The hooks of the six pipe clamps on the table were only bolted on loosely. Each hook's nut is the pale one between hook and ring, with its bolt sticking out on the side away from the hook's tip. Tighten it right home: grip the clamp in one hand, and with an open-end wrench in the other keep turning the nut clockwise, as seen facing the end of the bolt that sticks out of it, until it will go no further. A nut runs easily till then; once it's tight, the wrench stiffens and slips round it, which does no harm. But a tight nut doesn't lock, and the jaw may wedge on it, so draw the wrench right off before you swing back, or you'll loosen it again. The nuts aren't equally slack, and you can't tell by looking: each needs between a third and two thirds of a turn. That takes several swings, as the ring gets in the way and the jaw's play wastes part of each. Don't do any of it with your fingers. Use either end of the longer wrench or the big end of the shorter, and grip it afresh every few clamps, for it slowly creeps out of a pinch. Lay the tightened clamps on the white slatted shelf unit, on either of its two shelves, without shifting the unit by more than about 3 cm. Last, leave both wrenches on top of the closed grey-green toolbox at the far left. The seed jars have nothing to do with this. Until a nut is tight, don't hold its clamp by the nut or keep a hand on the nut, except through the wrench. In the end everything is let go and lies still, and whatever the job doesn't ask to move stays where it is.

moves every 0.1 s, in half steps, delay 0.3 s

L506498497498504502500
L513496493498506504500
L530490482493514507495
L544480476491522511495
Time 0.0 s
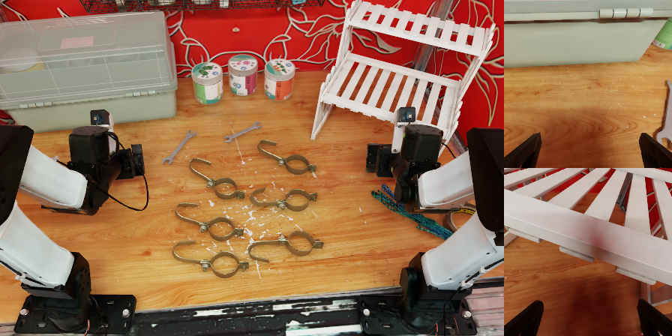C549 R585660404516546588599488489092 L425663402491548587599499511092

L559476465487532515491
L566480457480538518494
L572482452476542522491
L576480452474544522494
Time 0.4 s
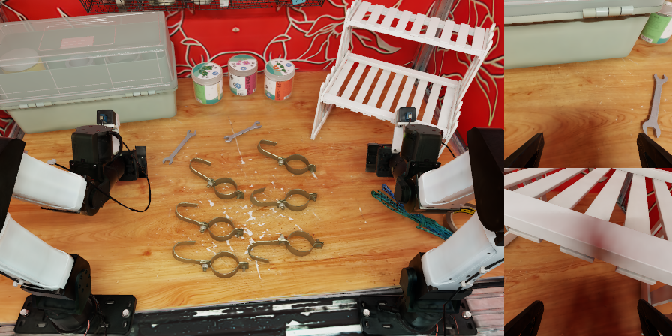C549 R585660404516546588599488489092 L430661400496550587600502504086

L574482448474544524492
L573486446472544526495
L571486444472544526491
L569484443474544526494
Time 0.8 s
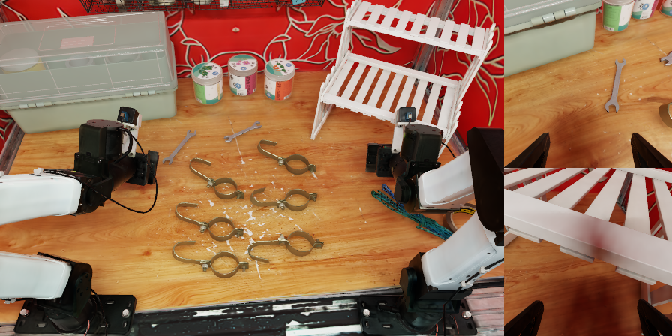C549 R585660404516546588599488489092 L442656394509557582598510482075

L567480443476544524492
L567478443476544524494
L567480443476542524492
L567486443476542524495
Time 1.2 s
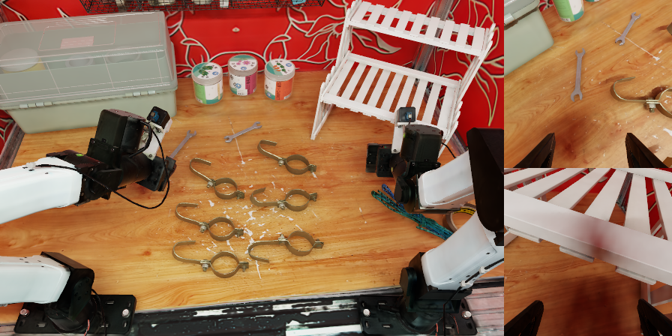C549 R585660404516546588599488489092 L455653386520568571589517458065

L565502443476540524493
L563510443476540524495
L565516445478542524493
L567516447478542522500
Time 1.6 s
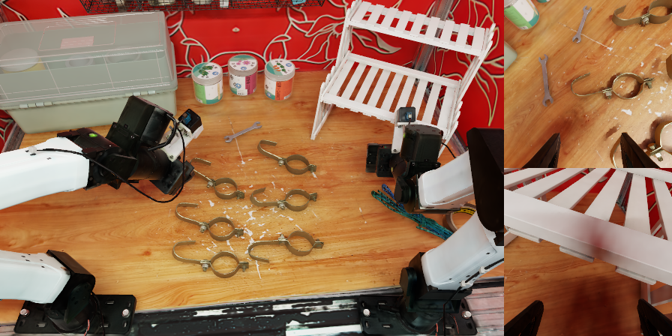C549 R585660404516546588599488489092 L468650378528577558575520437055

L567516447478542520494
L569516447478542520500
L569516447480544520494
L569518447478544520500
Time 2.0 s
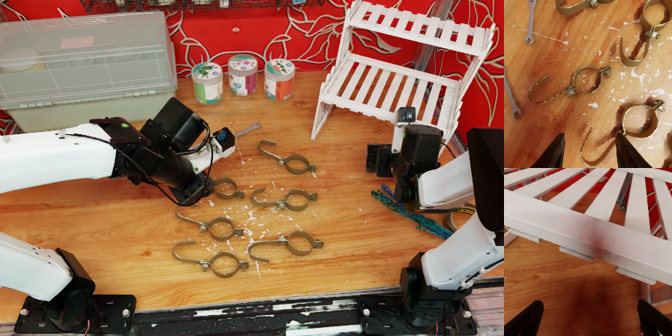C549 R585660404516546588599488489092 L478652371530585544559520422048

L567518447478546520494
L567518447478544520500
L543510459485532515500
L537508461485530515500
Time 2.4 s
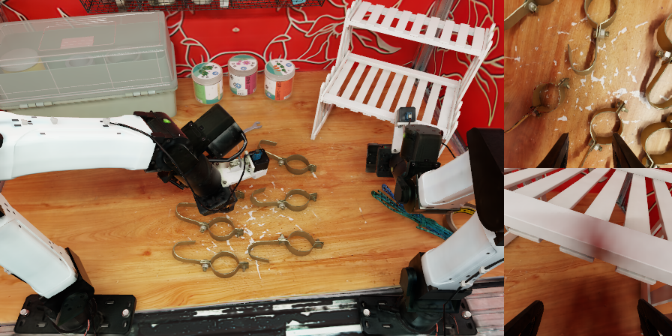C549 R585660404516546588599488489092 L491657363528592526535515408040

L531506464485528515500
L537508467485528513500
L525506470487522511500
L516506471489518511493
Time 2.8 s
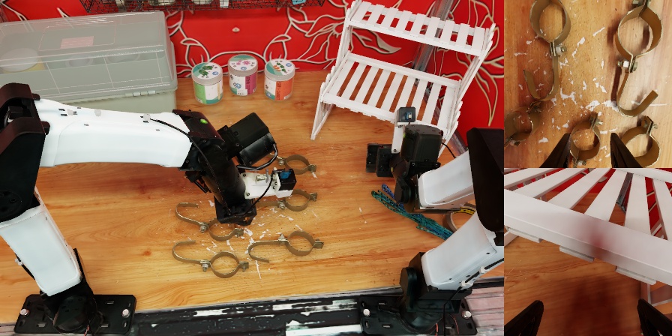C549 R585660404516546588599488489092 L500659357524596514517510402037

L514502475489516509493
L518502477489516509500
L514504479489514509500
L512504479491512507500
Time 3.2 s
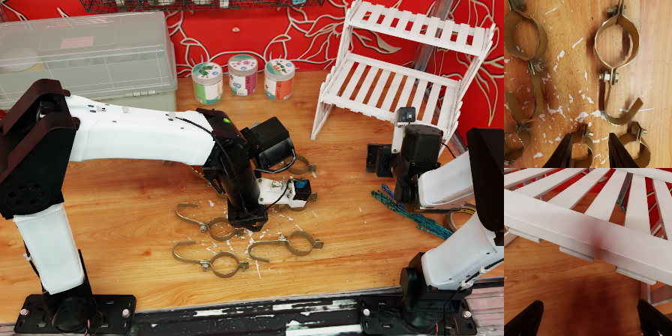C549 R585660404516546588599488489092 L505661354521597507507506400032

L506502480491510507500
L506500480491510507500
L509500483491510507500
L509502485494510505500
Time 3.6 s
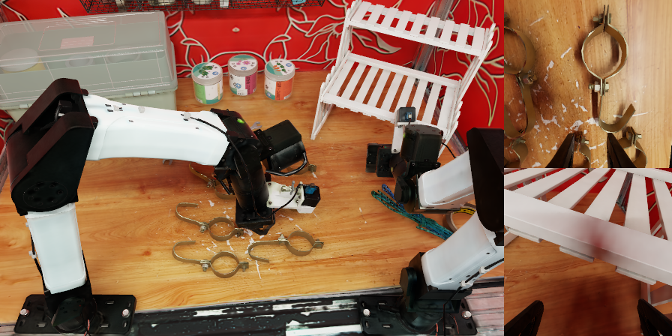C549 R585660404516546588599488489092 L508662352519598504501504400030

L503502486494508505500
L499500488494506505500
L499498490496504504500
L499498492496504504500
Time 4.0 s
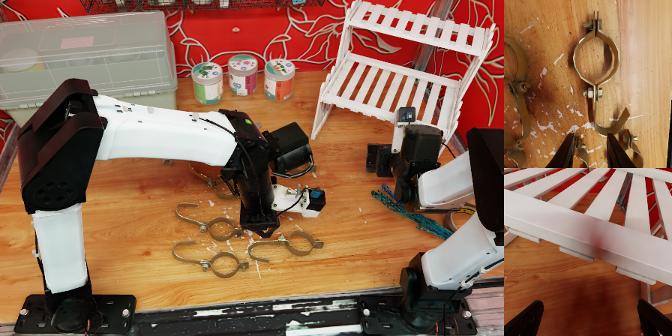C549 R585660404516546588599488489092 L510662351518598501498502400030

L499498492496504504500
L499498492496504504500
L499498492
L498500494
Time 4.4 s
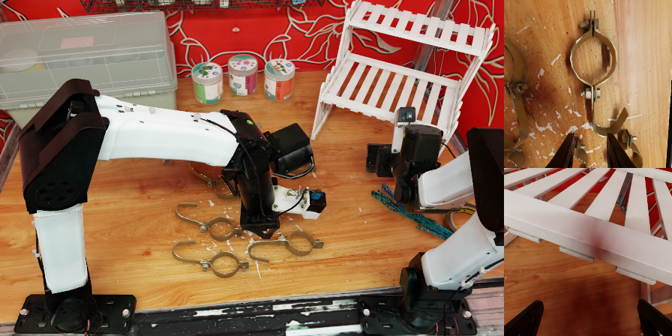C549 R585660404516546588599488489092 L510662351517598501497502400030

L498500496
hold
hold
hold
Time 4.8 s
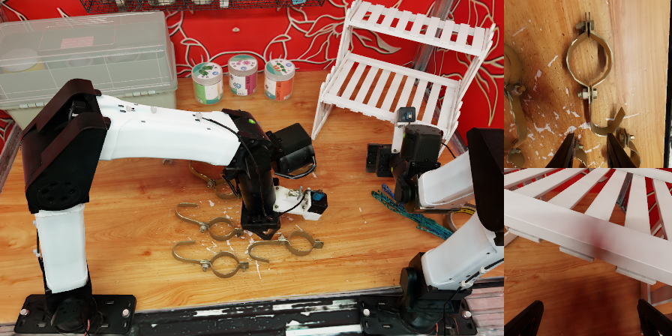C549 R585660404516546588599488489092 L510662350517599499495500400030

hold
L500506502
L500514502
L500530500
L498546500
L496544500
L496544500
